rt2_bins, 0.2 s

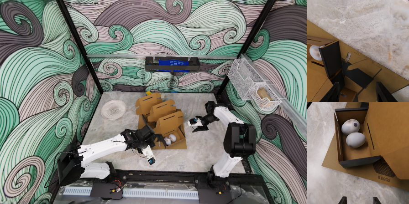R 304 -219 100, -6 55 -84, 96 27 11, 40. L 164 70 103, 22 -36 -91, -40 82 -42, 53. Camera -139 30 882, 65 4 -76, 5 -100 -1

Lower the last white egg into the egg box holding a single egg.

1 128 128 128 128 128 128 145 128 128 128 128 128 128 111
